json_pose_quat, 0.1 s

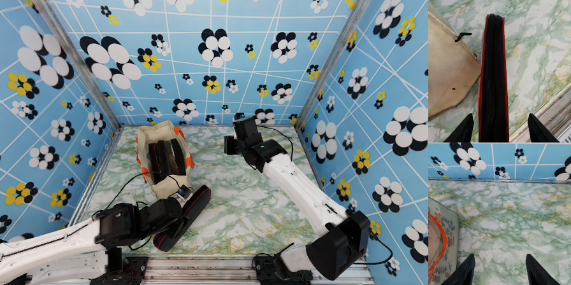R 399 -126 260, 72 21 -66, 16 -98 -14, 58. L 143 66 170, 42 -36 -83, -62 -78 3, 60. Camera -46 -52 798, 64 0 -77, 0 -100 0
{"right": {"position": [0.399, -0.126, 0.260], "rotation": [0.098, -0.909, -0.044, -0.402], "gripper": 0.058}, "left": {"position": [0.143, 0.066, 0.170], "rotation": [0.109, 0.905, -0.313, 0.268], "gripper": 0.060}}

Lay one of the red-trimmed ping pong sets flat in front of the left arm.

{"right": {"rotation": [0.099, -0.909, -0.044, -0.401]}, "left": {"position": [0.152, 0.062, 0.152], "rotation": [0.100, 0.905, -0.310, 0.274], "gripper": 0.046}}
